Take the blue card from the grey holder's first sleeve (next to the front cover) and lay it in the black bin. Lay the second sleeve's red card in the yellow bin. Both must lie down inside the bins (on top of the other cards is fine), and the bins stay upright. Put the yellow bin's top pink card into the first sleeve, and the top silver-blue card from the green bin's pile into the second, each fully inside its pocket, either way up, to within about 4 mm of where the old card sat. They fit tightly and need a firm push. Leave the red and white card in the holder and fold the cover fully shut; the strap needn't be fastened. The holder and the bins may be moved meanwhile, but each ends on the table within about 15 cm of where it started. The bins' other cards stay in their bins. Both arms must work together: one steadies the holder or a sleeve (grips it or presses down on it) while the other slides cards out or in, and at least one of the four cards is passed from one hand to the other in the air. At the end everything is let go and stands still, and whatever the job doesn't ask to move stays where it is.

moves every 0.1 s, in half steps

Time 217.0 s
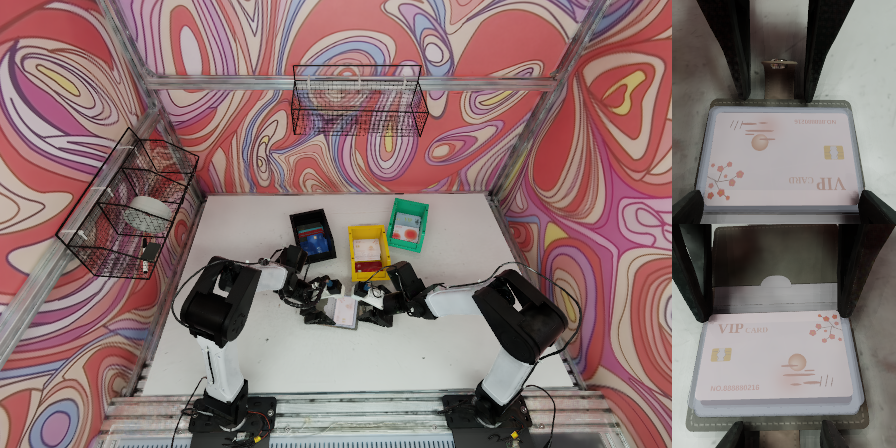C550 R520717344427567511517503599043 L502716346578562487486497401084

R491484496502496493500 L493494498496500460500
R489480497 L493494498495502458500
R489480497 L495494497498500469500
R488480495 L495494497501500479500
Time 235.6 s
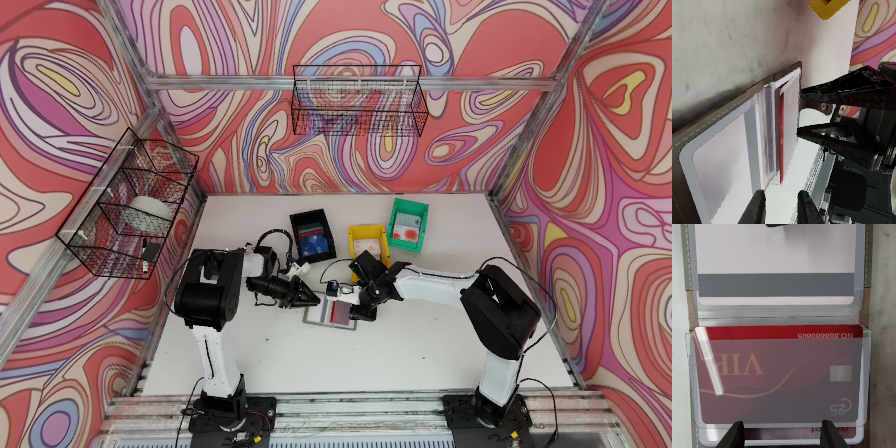C550 R514716344459591507515499599043 L489709348589543484542410495016

R506504492 L523518494500498500500
R506504492 L530524494
R506504492 L528518503
R506504492 L522508515506494498500
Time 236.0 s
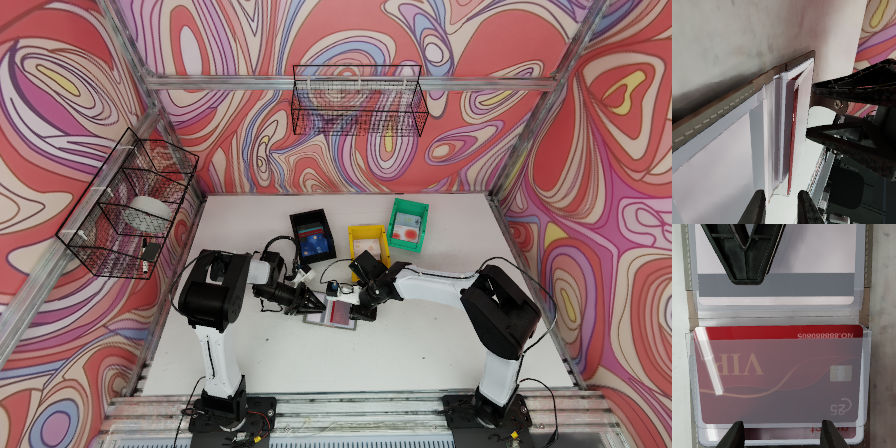C550 R514716344459591507515499599043 L493713345588543482543410497016

R506504492 L519504516508494498500
R506504492 L516504512506494498500
R506504492 L518500512506496498500
R506504492 L518500512506498500500
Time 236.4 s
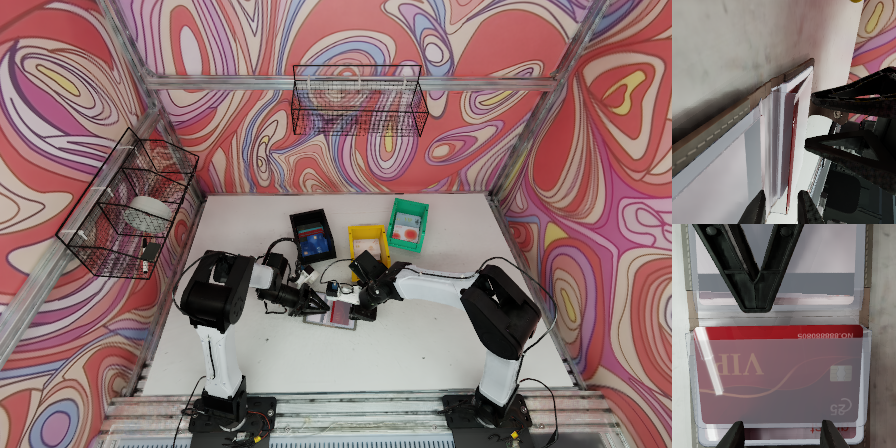C550 R514716344459591507515499599043 L496714345590541484541409499016

R506504492 L517502510507498502500
R506504492 L509502512507498502500
R504504493 L503500512507498502500
R504504493 L499500513507498504500
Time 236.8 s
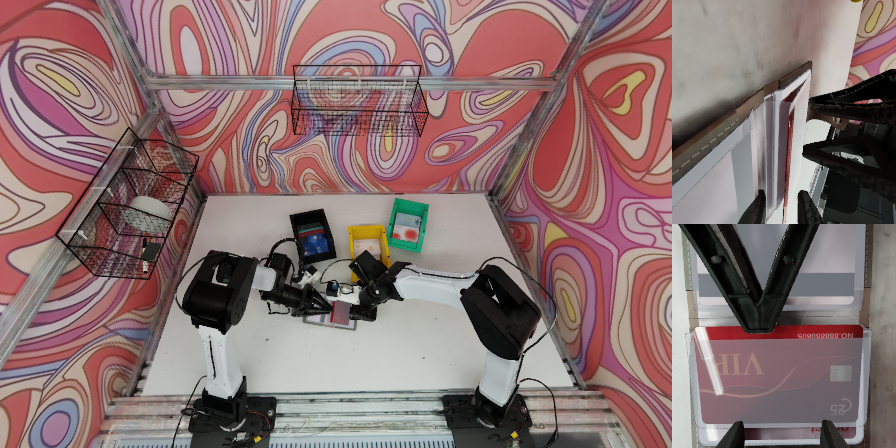C550 R514716344459591507515499599043 L498715345590541484541409498016

R504504493 L499500513507498504500
R504504493 L499500511507498504500
R504504493 L499500511507498504500
R504504493 L498500509507498504500
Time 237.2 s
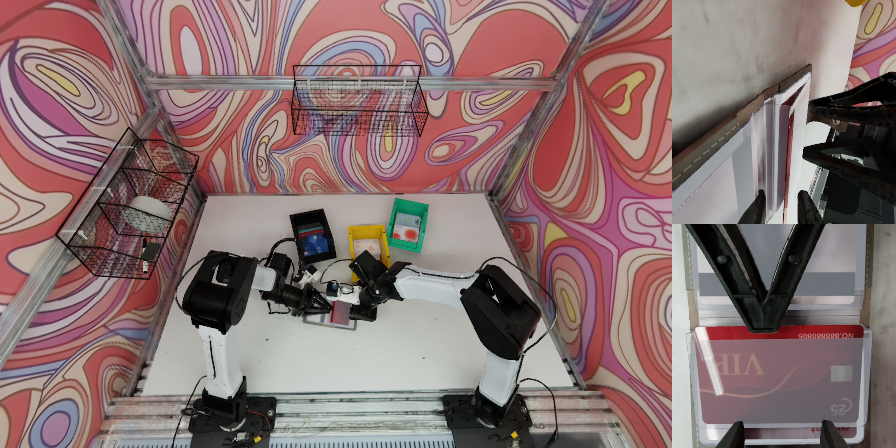C550 R514716344459591507515499599043 L498715345590541484541409498016

R504504493 L498500509507498504500
R504504493 L498498507505500503500
R504504493 L498498507
R505504495 L497498505
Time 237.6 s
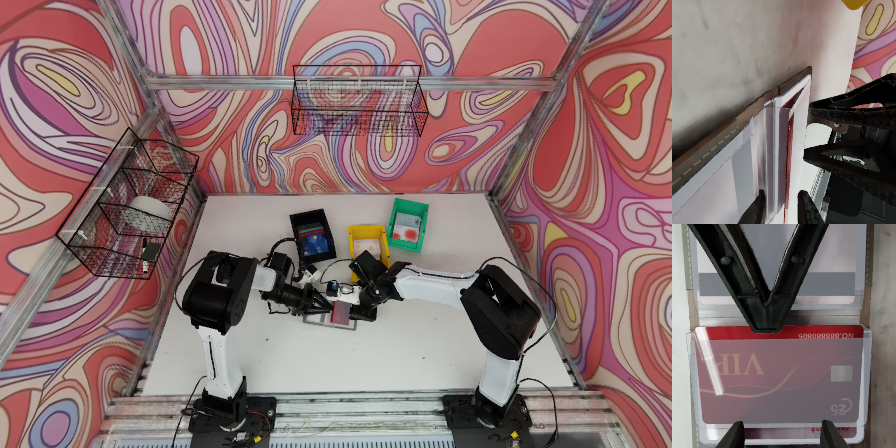C550 R514716344459591507515499599043 L498715345590541485542409497016

R505504495 L497498505
R504504493 L497498505
R504504493
R504504493
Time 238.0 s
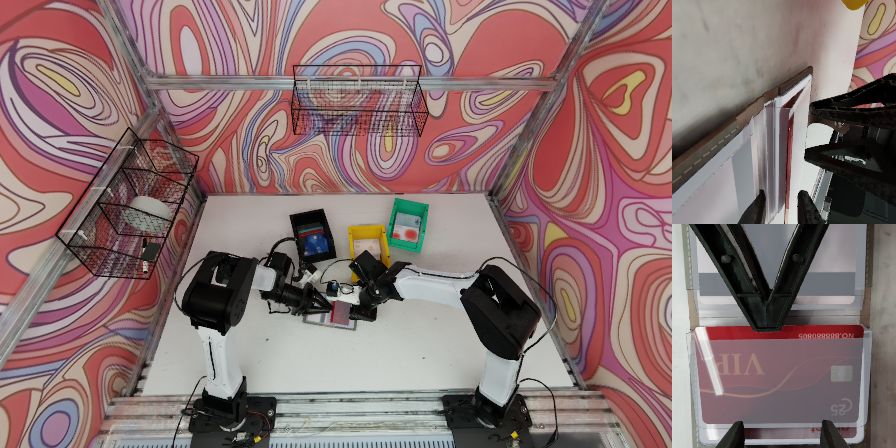C550 R514716344459591507515499599043 L498715346589542485542409497016

R504504493
R504504493
R504504493
R504504493 L504498501500500500495
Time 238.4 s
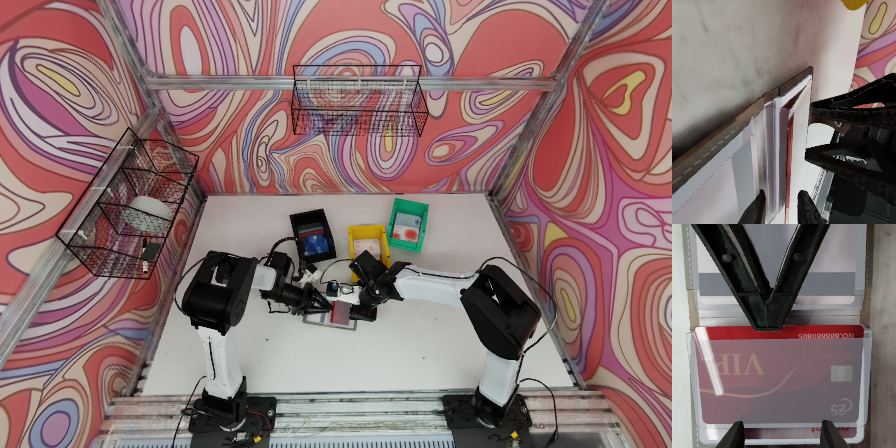C550 R514716344459591507515499599043 L498715346589543485543410496015

R504504493 L509498502500500500495
R504504493 L513496501499498498495
R505504495 L515494502
R505504495 L513494501
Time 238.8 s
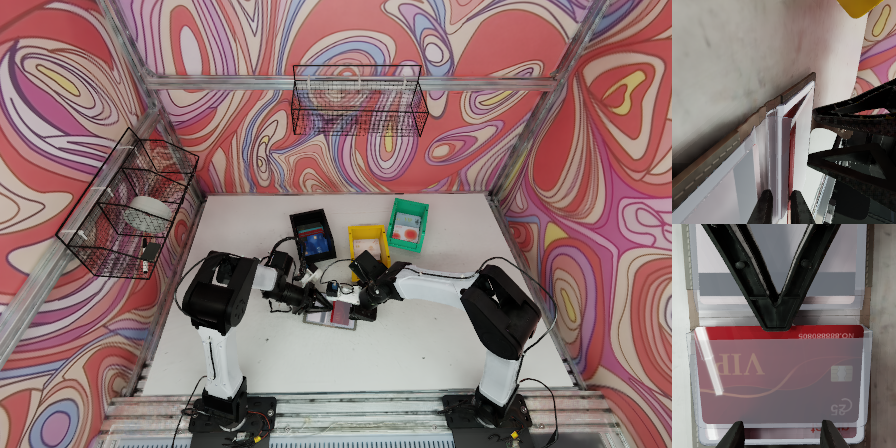C550 R514716344459591507515499599043 L499715347589544486544410495009

R504504493 L510494497
R504504493 L505494495
R504504493 L504494493
R504504493 L504494493
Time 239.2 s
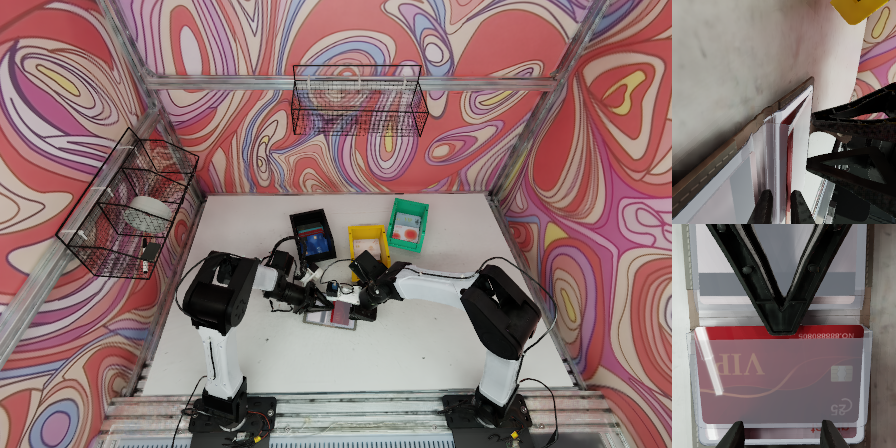C550 R514716344459591507515499599043 L499715347589544486544410495009

R504504493 L504494493
R504504493 L504494491
R504504493 L502496493
R504504493 L503496495
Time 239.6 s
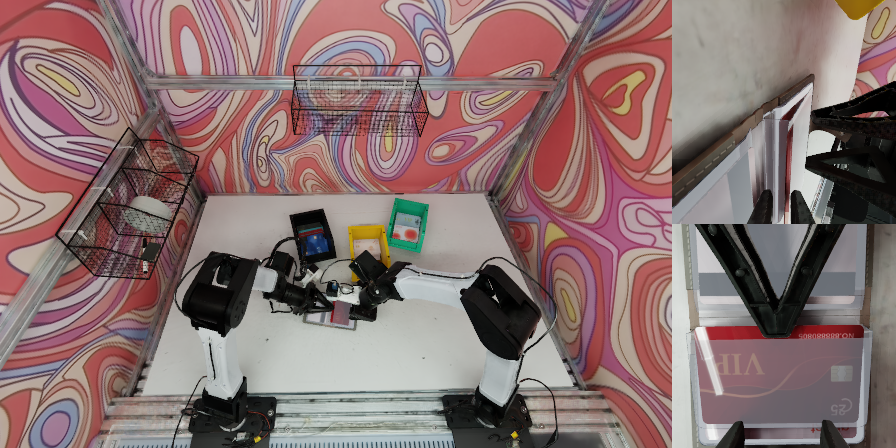C550 R514716344459591507515499599043 L499715346589544486544410496009

R504504493 L501496498
R504504493 L501496498
R504504493 L501496498
R505504495 L501496498
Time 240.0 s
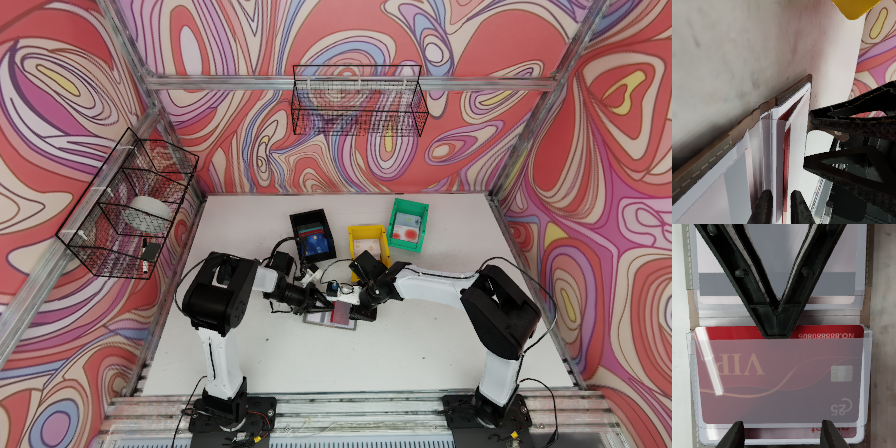C550 R514716344459591507515499599043 L499715346589543486543410497009

R505504495
R504504493
R504504493
R504504493
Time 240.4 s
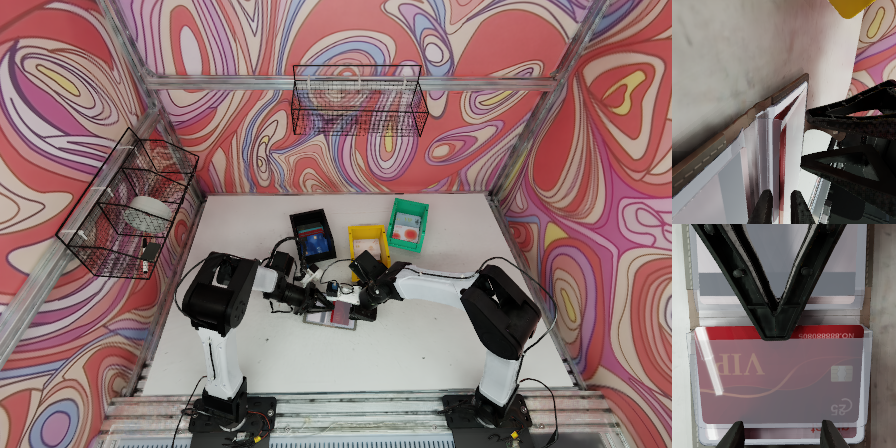C550 R514716344459591507515499599043 L500714346589542486542410497009

R504504493
R504504493 L500502500
R504504493 L502502499
R504504493 L502502499500502500492
R504504493 L502502499500500500492
R504504493
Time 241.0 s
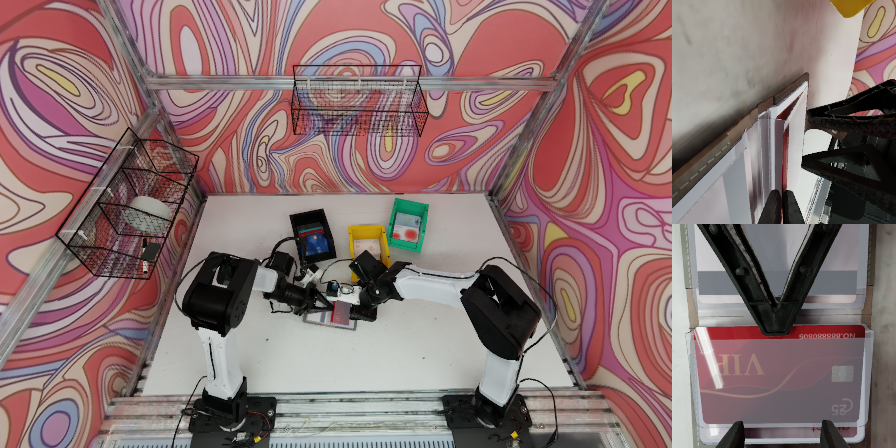C550 R514716344459591507515499599043 L500714346589543486543410496000

R505504495
R505504495
R503504495
R502504493
R502504493
R502504493
R503504495
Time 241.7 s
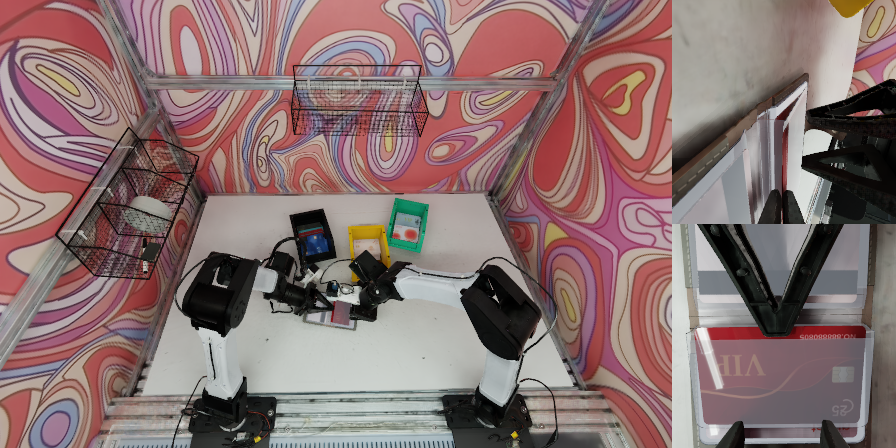C550 R514716344459591507515499599043 L500714346589543486542410496000

R503504495
R503504495
R502504493
R502504493
R502504493
R503504495
R503504495
R507506494 L492498502
R511506493 L484498502
R512508491 L478498504
R514510490 L476498502
R514510490 L476498502
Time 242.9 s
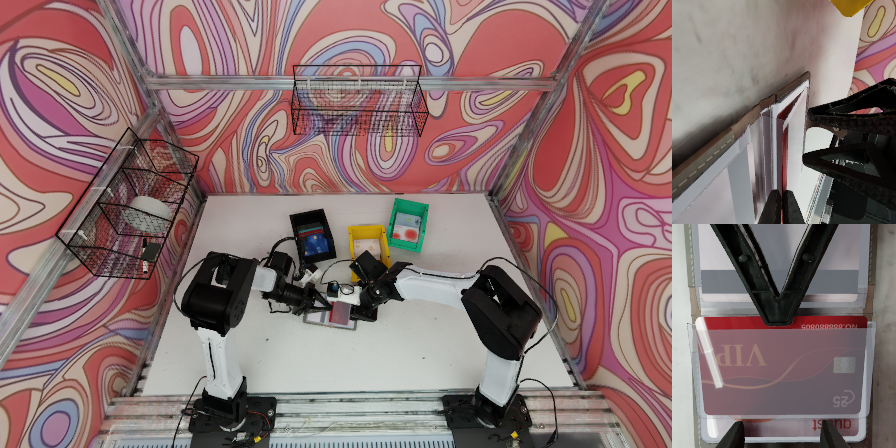C550 R514716344459591507514499599043 L498714346589543486543410496000

R516512492 L476496502
R518512491 L474496503
R519514493 L474498503
R519514493 L476500504
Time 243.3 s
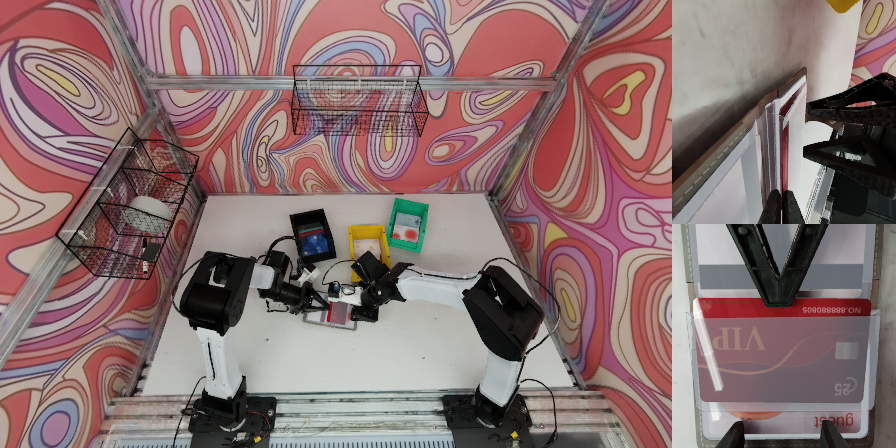C550 R515716343458590506514500599043 L497713346589542485542409495000

R517514494 L481504505
R517514494 L483504505
R517514494498504494500 L485504506
R517514494498504494500 L485504506
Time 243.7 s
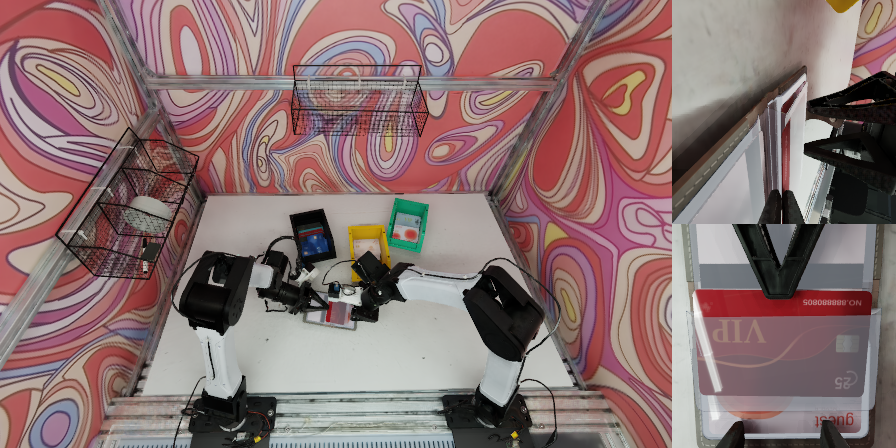C550 R515716343458590506513499599043 L496713346590542485542409495000

R517514494498504494500 L487504505
R515514494497504495500 L491504504
R515514496497504495500 L495502503
R515514496498504494500 L497502503
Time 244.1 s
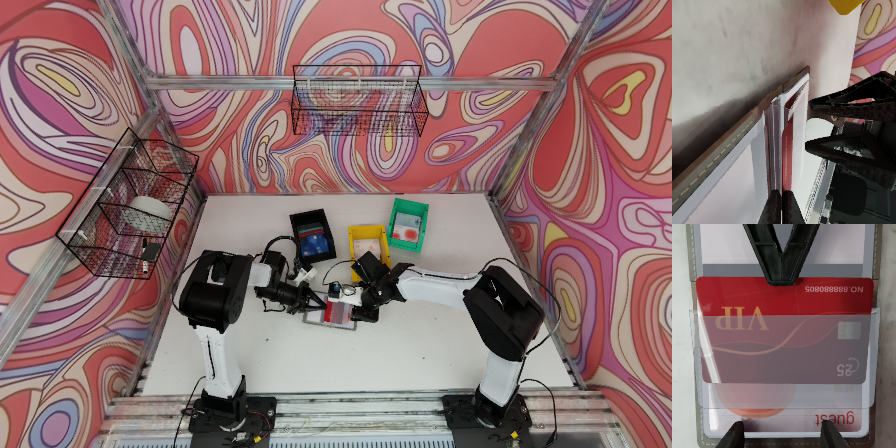C550 R515716343458590506513499599043 L495714347590542485541409495000

R515514496498504494500
R515512496498504494500
R515514496498504494500
R515514496498504494500
R517514495498504494500 L488502503
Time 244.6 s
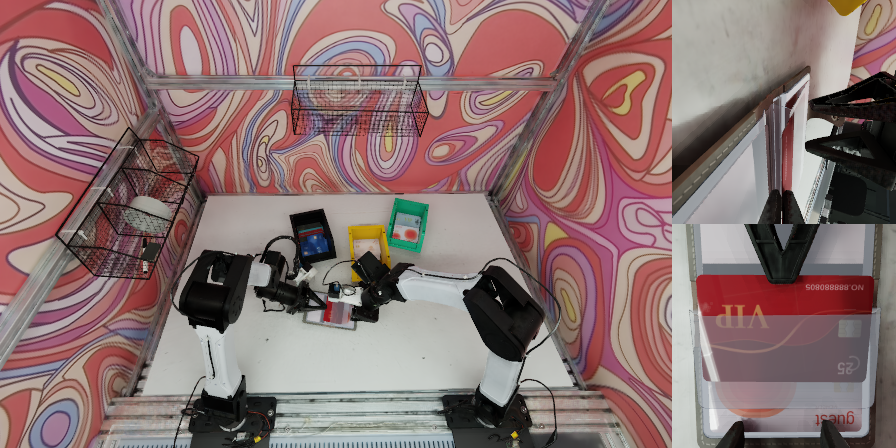C550 R515716343458590506513499599043 L494714347590542485541409495000

R521516494498504494500 L479502506
R523516494498504494500 L469500506
R525518493497504495500 L464500503
R515508500 L468502498
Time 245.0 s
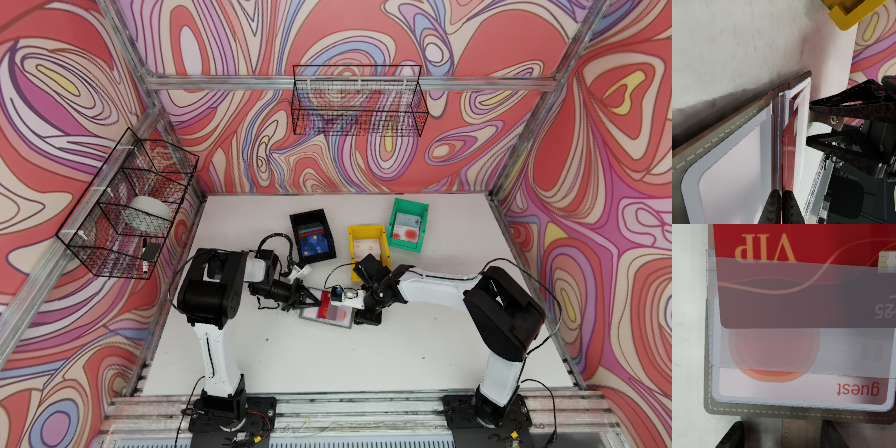C550 R517718342460592505513501599043 L489713349590541487541409498000

R508504506 L473504492502506501500
R508504506 L481502492505508503500
R507504504 L489502490505508503500
R507504504 L491502490505506503500
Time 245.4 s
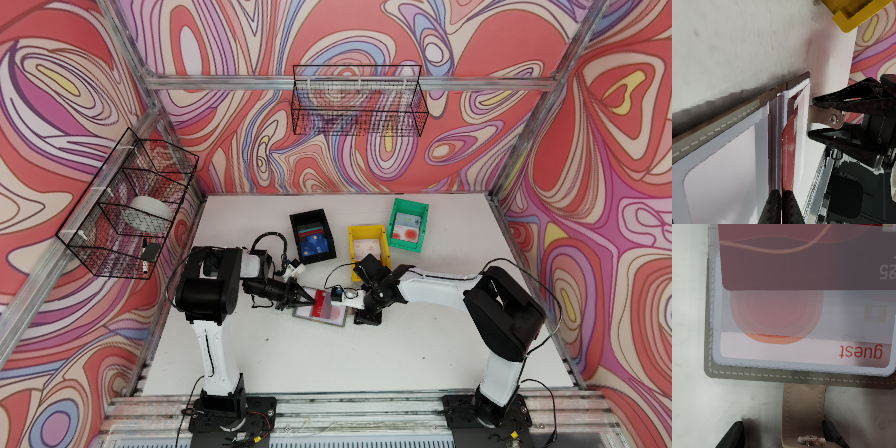C550 R517718342460592505513501599043 L486713350590542487542409497000

R507504504 L489504490502506501500
R508504506 L485506491502506501500
R507504504 L486504493502506501500
R507504504 L493504489502506501500
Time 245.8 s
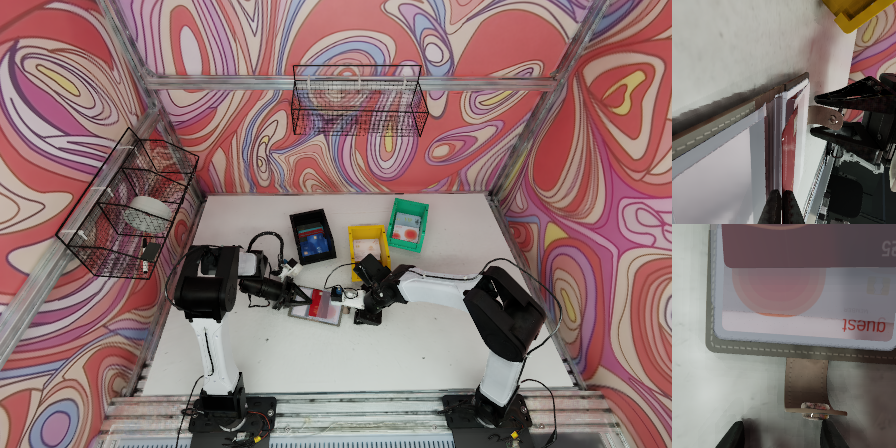C550 R517718342460592505513501599043 L483713350590541487541409498000

R508504506 L499504488503506503500
R508504506 L503504487502506501500
R507504504 L503504487502506501500
R507504504 L503504489502506501500
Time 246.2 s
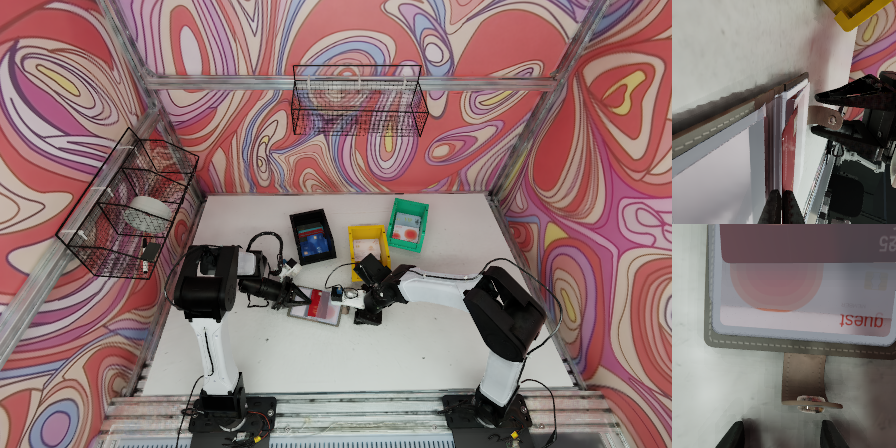C550 R517718342460591504513501599043 L483713350590541487541409497000

R507504504 L503504489502506501500
R507504504 L503504489
R507504504 L504504491
R507504504 L504504493
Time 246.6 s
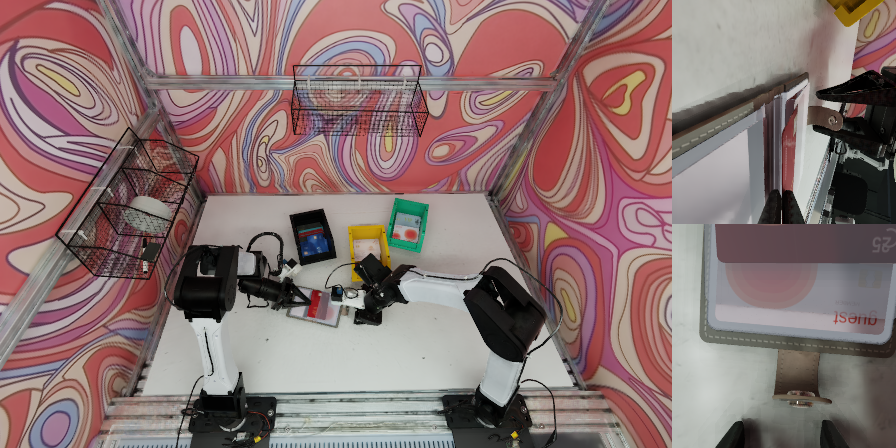C550 R517718342460591504513501599043 L483713350590542486542409495000

R507504504 L502502493
R507504504 L501502496
R507504504 L501502496
R507504504 L501502496
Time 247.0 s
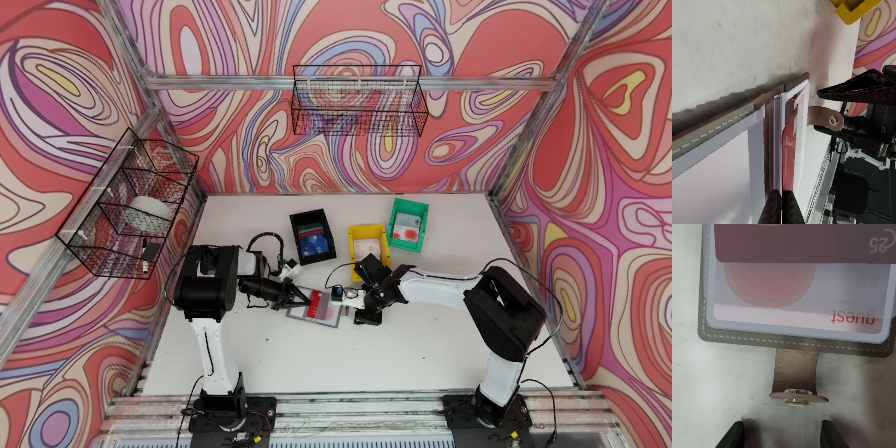C550 R517718342460591504513501599043 L483713349590542486542409495000

R507504504 L501502498
R507504504
R507504504
R507504504
R507504504
R507504504
R497494505503512503500
R486482504502522508500
R475484507503520510500
R466486511504516509500
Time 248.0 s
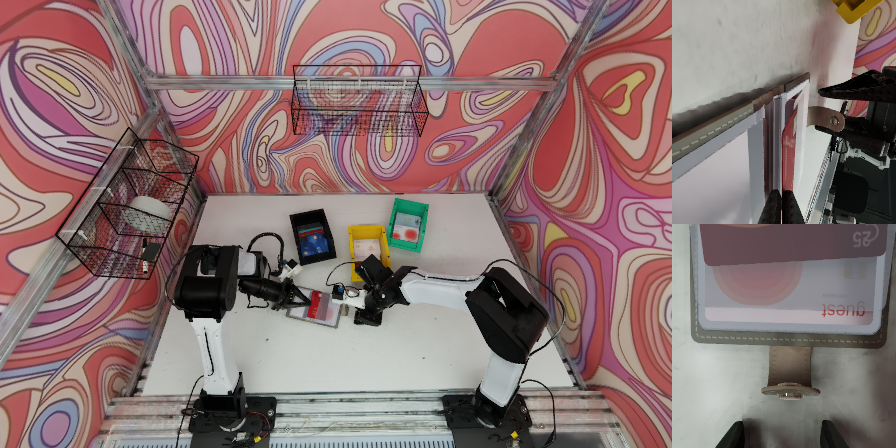C550 R517718342459591506520503598043 L483713349590542486542409495000

R458486515507510511500
R460486514507506511500
R455486516509502512500
R449488517510500514500
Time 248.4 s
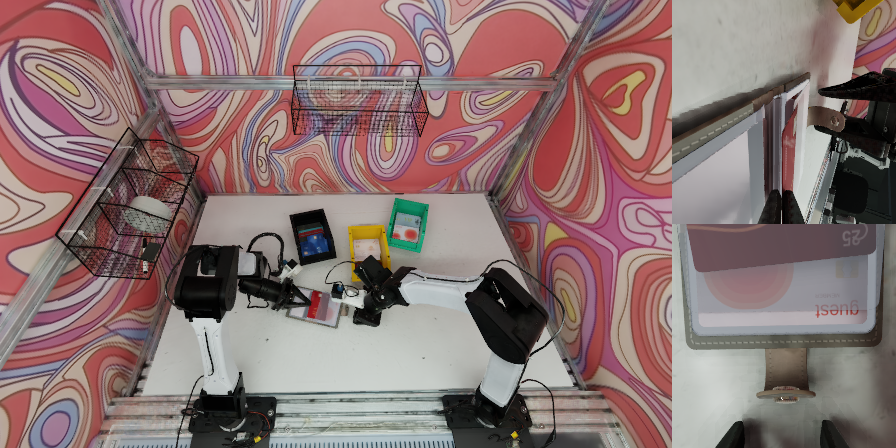C550 R517718342460591507524503597043 L483713349590542486542409495000

R445488518510500514500
R439488520508498516500
R440490522508498516500
R445490520508498516465
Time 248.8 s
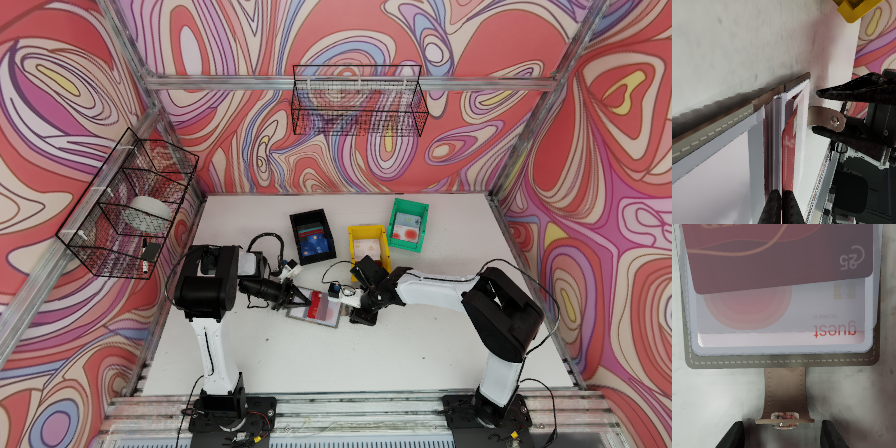C550 R514718343459591509524502597035 L483713349590542486542409495000

R453490516508498514465
R457488509505498513482
R460488504504498514500
R462488504503498512500
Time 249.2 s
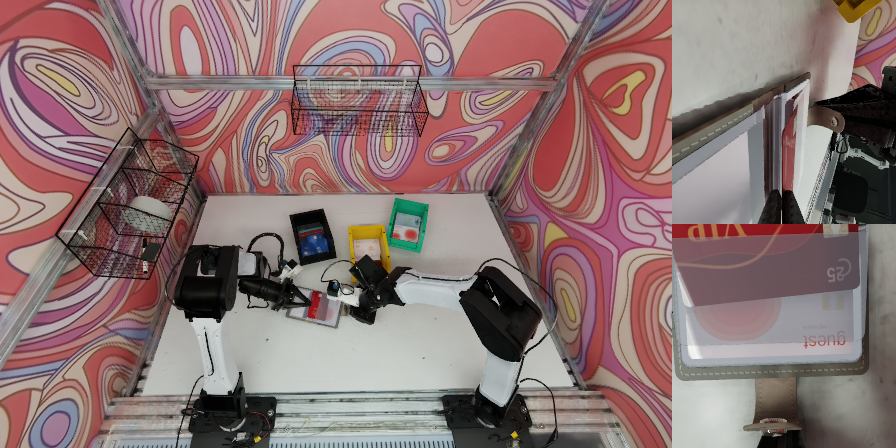C550 R513718344458590510525501597007 L483713349590542486542409495000

R462488504503496512500
R464488505505496511500
R466488505505496511500
R466488505505496511500
R467488507505496511500
R466488505505496511500
R466488505505496511500
R466488505505496511500
R467488507505496511500
R467488507505496511500
R466488505505496511500
R466488505505496511500
R466488505505496511500
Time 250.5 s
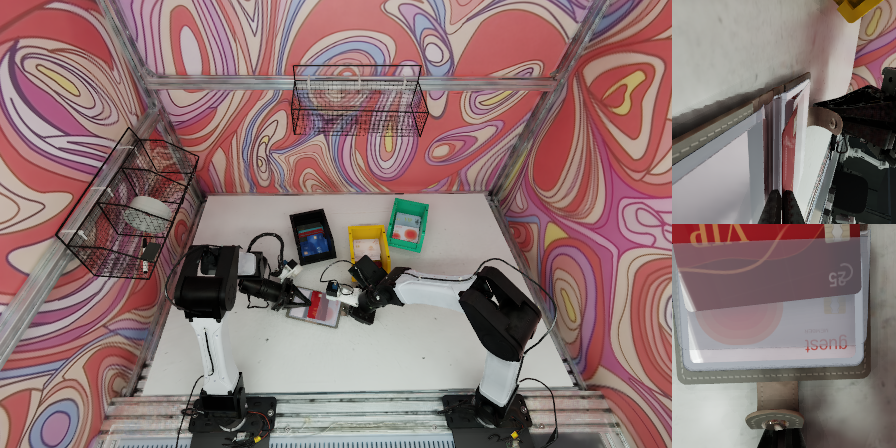C550 R513718344458590510525501597007 L483713349590542486542409495000

R476482504505496511519
R486474502505496511519
R494468502505496511529
R504462501505498511520
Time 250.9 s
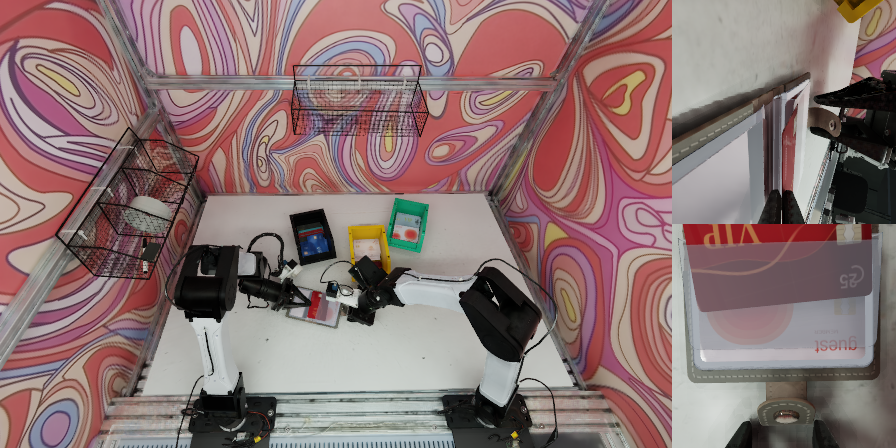C550 R513718342457590508524502597040 L483713349590542486542409495000

R503462503506498509510
R498464507507498511500
R481466515509498510500
R472468518509500512500
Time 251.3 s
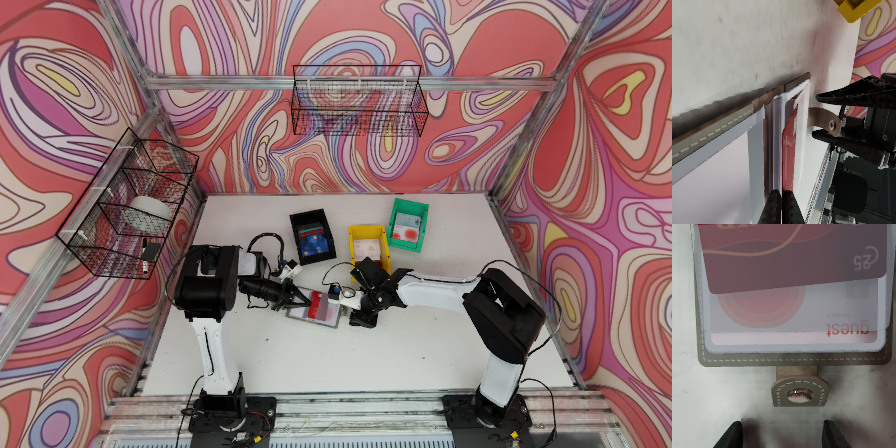C550 R514717341458591507523503597045 L483713349590542486542409495000

R466470521509500512500
R460472523509500512500
R461476527509500512500
R459482525509500512500
R460488523509500512500
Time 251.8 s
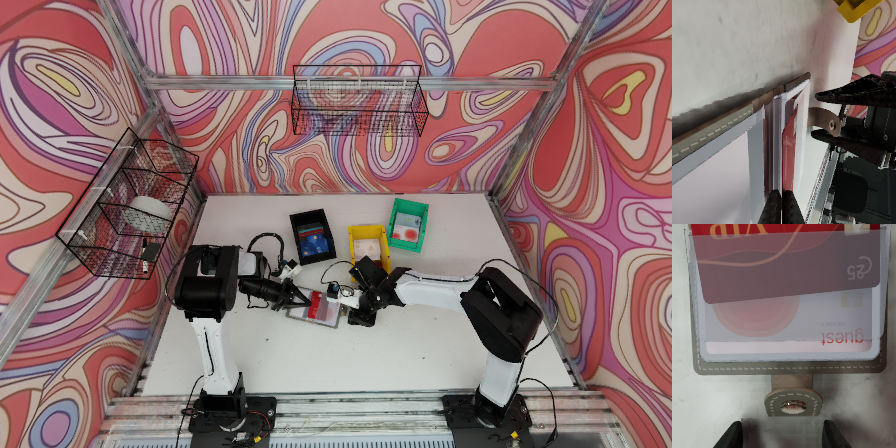C550 R513717342458590507524503597045 L483713349590542486542409495000

R462488522509500512500
R466488519509500512500
R470488518509500510500
R471488516509500510500
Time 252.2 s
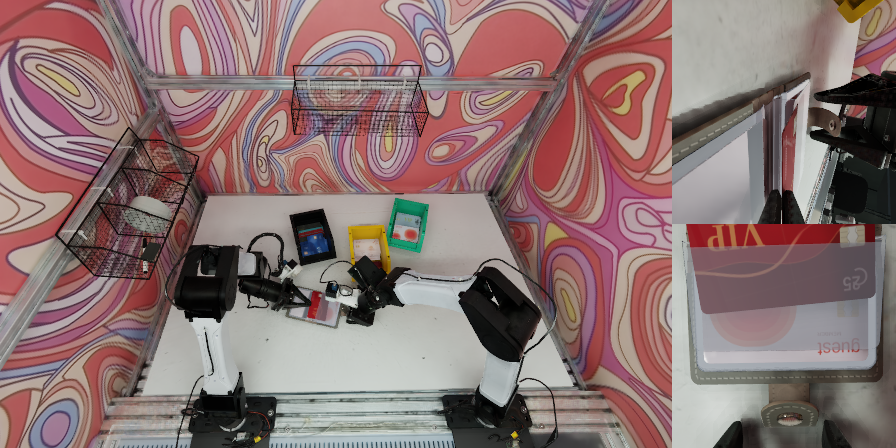C550 R512717342457590508524503597045 L483713349590542486542409495000

R471488516508500508500
R471488516508500508500
R475488515506500509500
R483490513506500507500
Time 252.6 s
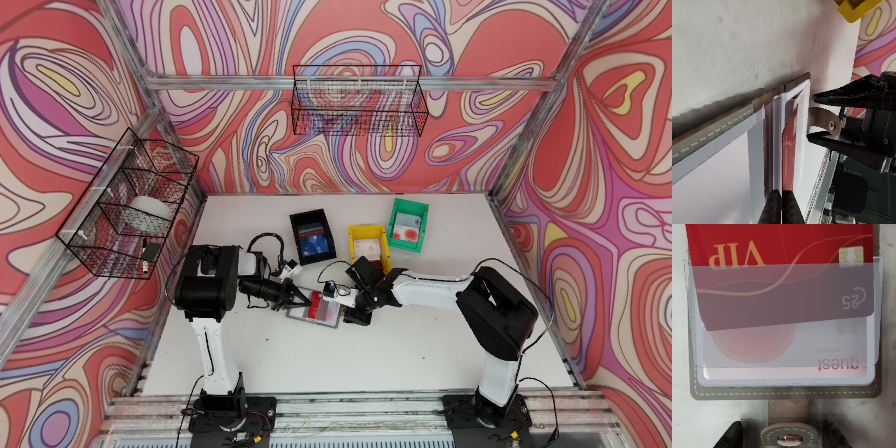C550 R510718343455589509523502597045 L483713349590542486542409495000

R488490511505500505500
R490490509503500505500
R492490508
R494490508
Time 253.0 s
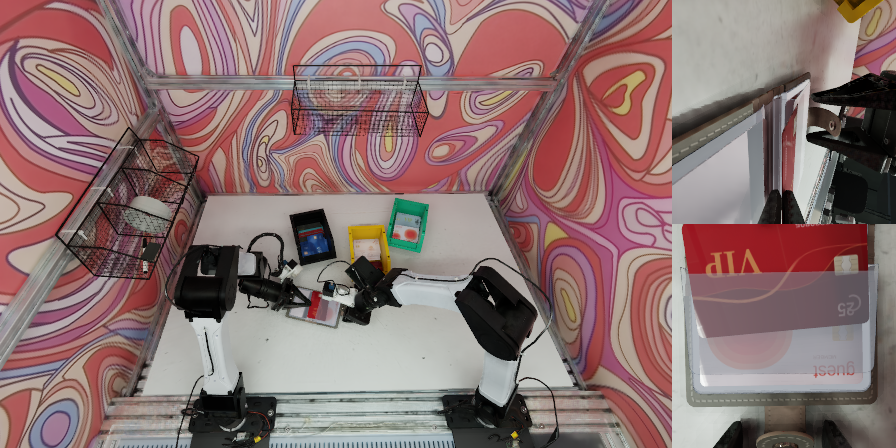C550 R510718344455589510523501597045 L483713349590542486542409495000

R495490505
R495490505
R495490505
R495488505502500501463
R497488503502500501463
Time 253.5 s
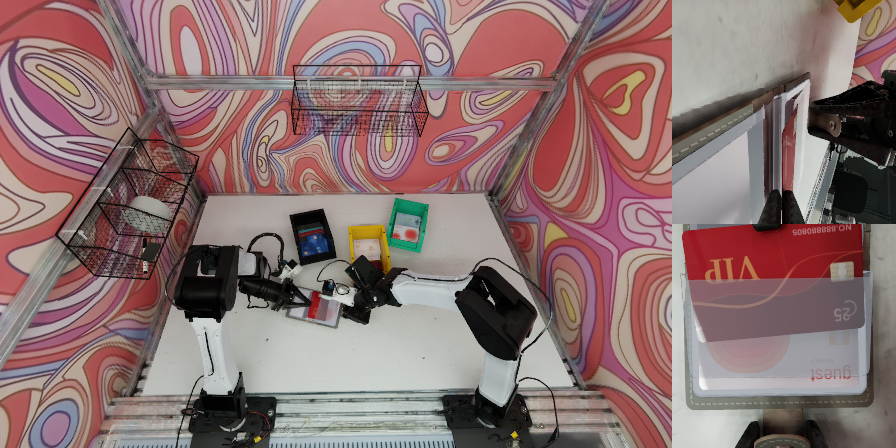C550 R509717344454588510523501597024 L483713349590542486542409495000

R499490502502500501482
R499492502502500501488
R499492502502500501488
R499492502502500501488
R499490502
R499492502
R499492502
R499492502
R501492502
R499492502
R499492502
R499492502
R499492502
R499492502
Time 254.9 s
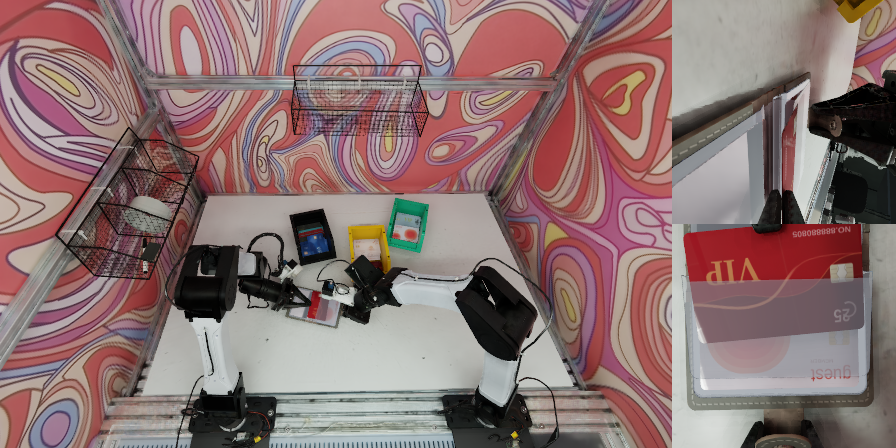C550 R509717344454588510523501597022 L483713349590542486542409495000

R499494502
R501496502
hold
hold
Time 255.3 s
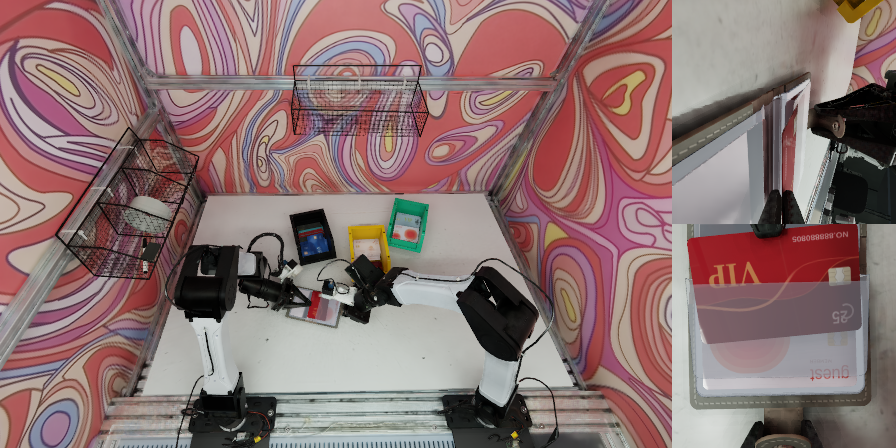C550 R509716344454588511523500597022 L483713349590542486542409495000

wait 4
R510500499500494500490
R520500497500488500490
R529502492500484500490
R536504488498480499490
R545510484495482497490
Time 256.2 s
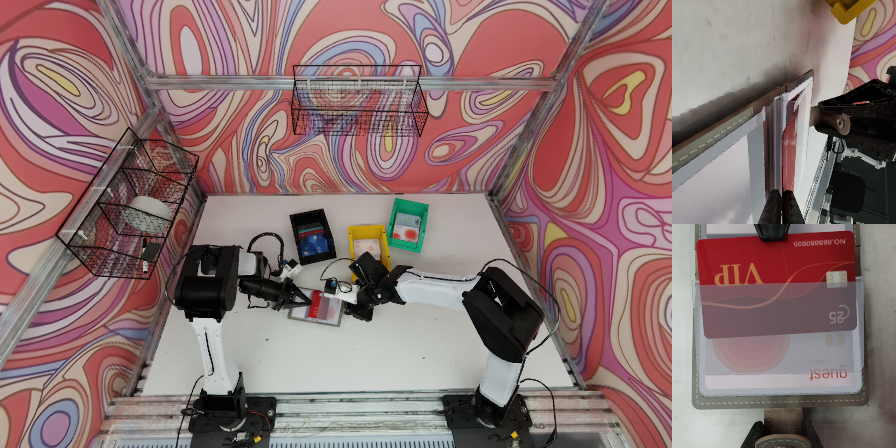C550 R510714345451587510519499598022 L484713349590540486540409495000

R549516481495484495490 L498504499
R542518479495488495490 L496506499
R541520477493490496490 L496506499
R542522479492490494490 L496506499
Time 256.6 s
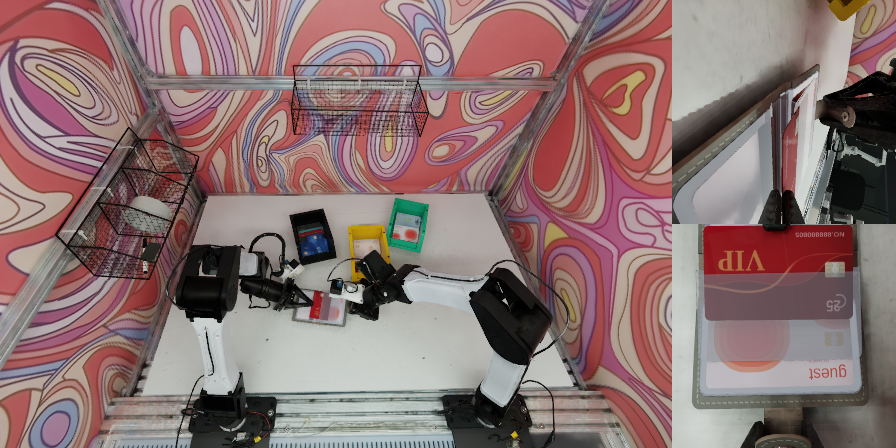C550 R513713345449586509515498599022 L484713349590540485540408495000

R546522478492492492490 L494506500
R543524476491492490490 L492506500
R547528475491494488490 L492506500
R551530474491494488490 L492506500
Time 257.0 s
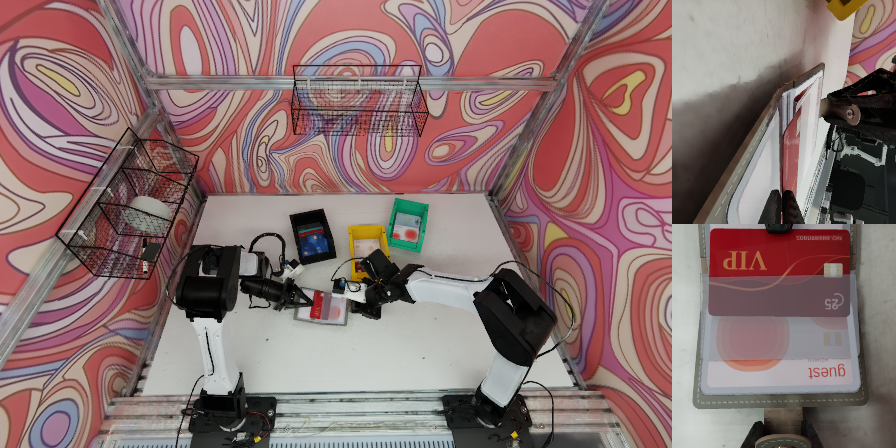C550 R514712345447585509512497599022 L484712349590540485539408494000

R555532473488494487490 L494506500
R559532472488494487490 L494506500
R555534473488496485490 L492506500
R551536472488498485490 L492506502
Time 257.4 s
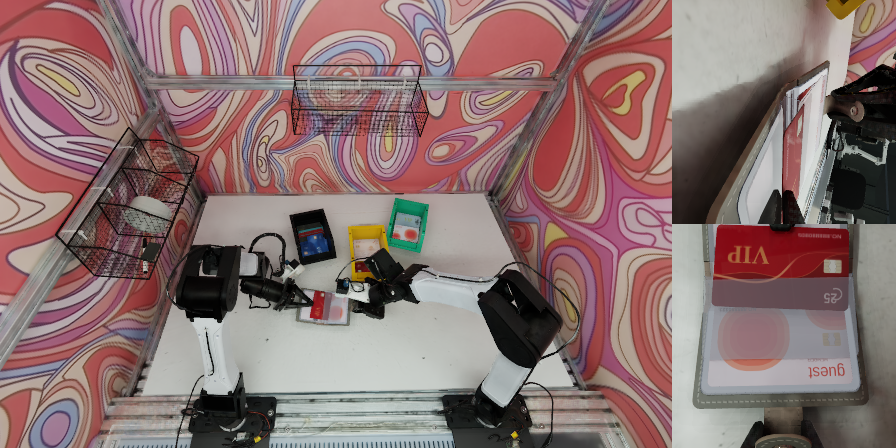C550 R516711345446583509510496599022 L485712349590540485539408494000

R547536473487498483490 L492504502
R547538473487498483490 L492504502
R545536474487500483490 L492504502
R545536474487500483490 L492504502
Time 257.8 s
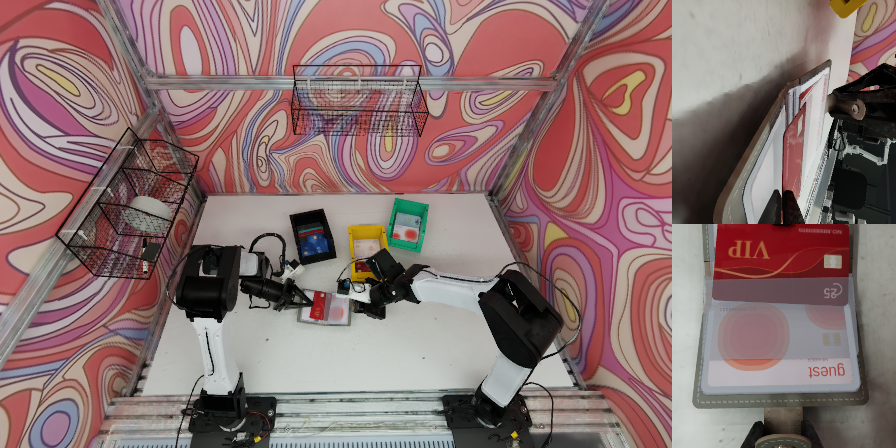C550 R517712345446584509510496599022 L484713348590541485540409494000

R540534473487500483490 L494502502
R539532475488500485490 L494502502
R539530475488500485490 L495500503
R535530476488500487490 L495500503
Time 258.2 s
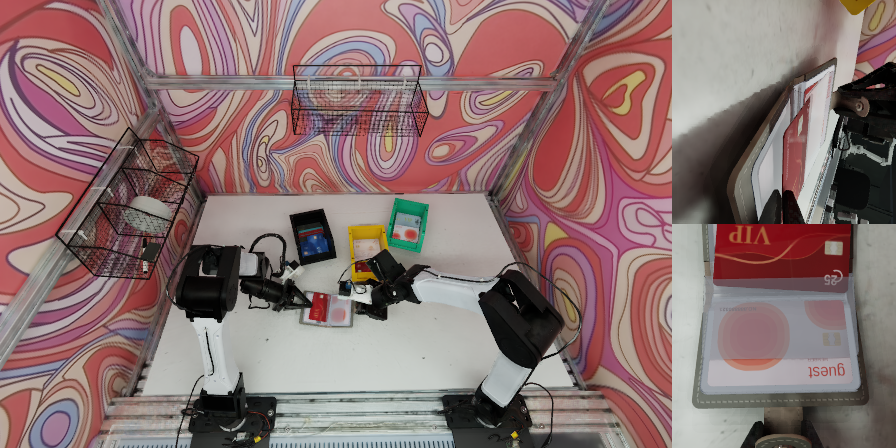C550 R519713344448585508510497599022 L483714348589543484543410495000

R530526480489500488490 L497496505
R520522480491500490490 L503494503
R507514486493498496490 L511490501503500495500
R496506493 L513488501504502493500
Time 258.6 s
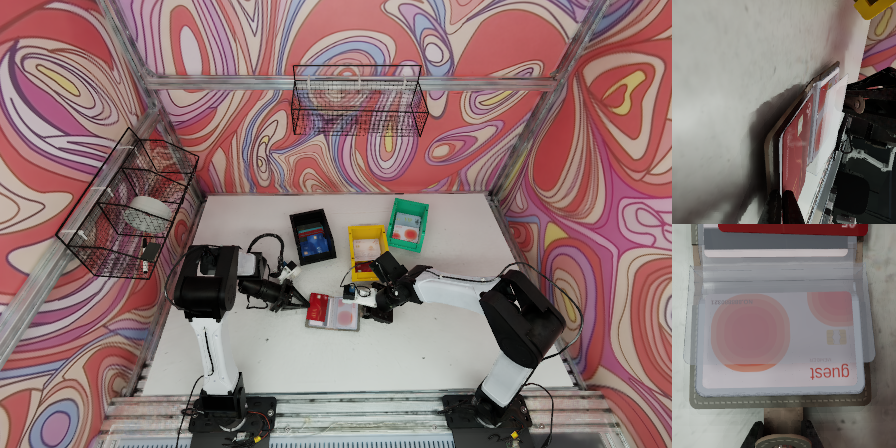C550 R523715342453588505510499600022 L482715348588545485545411497000

R493502496 L511488503504502493500
R491502496 L509488504504500493500
R491502498 L509488504504500493500
R493502498 L507488504504500493500
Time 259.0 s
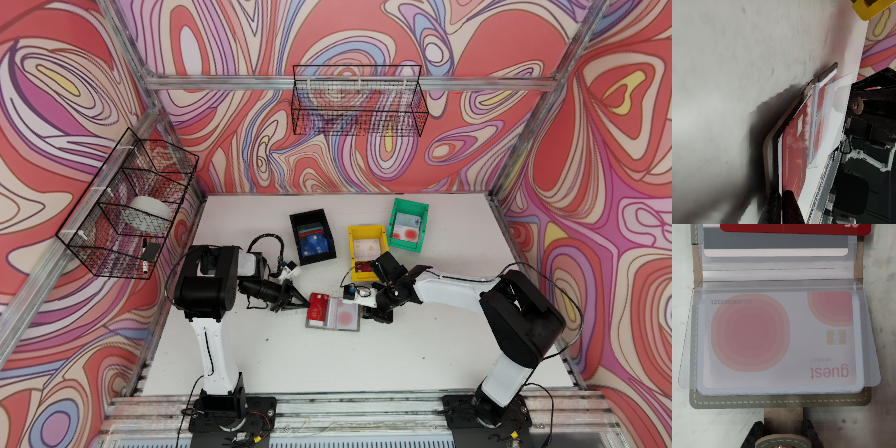C550 R523716342453588505510499600022 L482715349589544485544410497000

R493502498 L507490502503500495500
R493502498 L505492503
R493502498 L502494501
R494500500 L501496502
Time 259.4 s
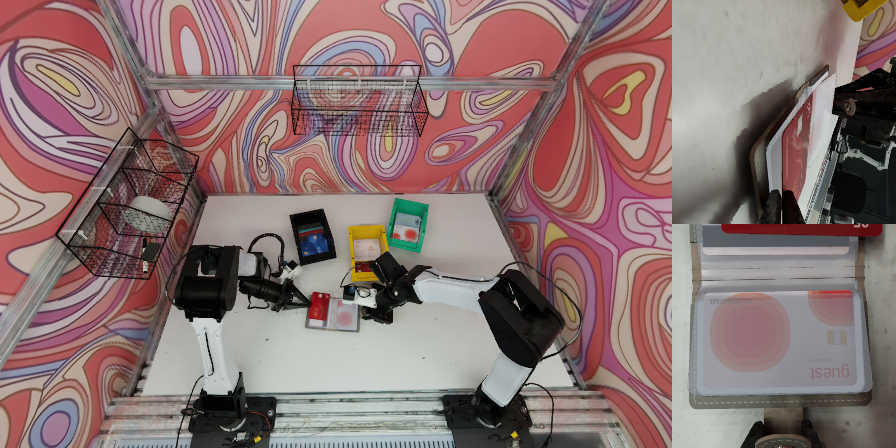C550 R523716342453588504509501600022 L483714349589543485542410496000

R494498502 L499496502
R497498503
R497498505
R497498505
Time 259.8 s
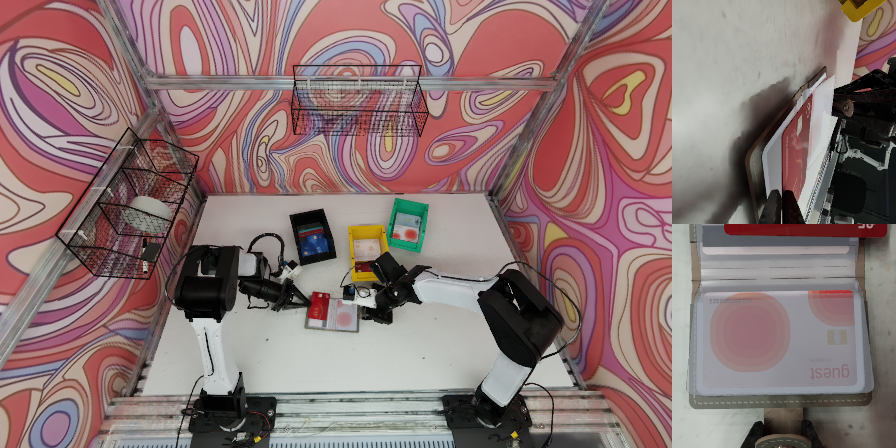C550 R523716342452588503509501600022 L483714349589542486542410496000

R497498503
R499498502
R499498504
R499498504
R499494502502502499526 L502472506
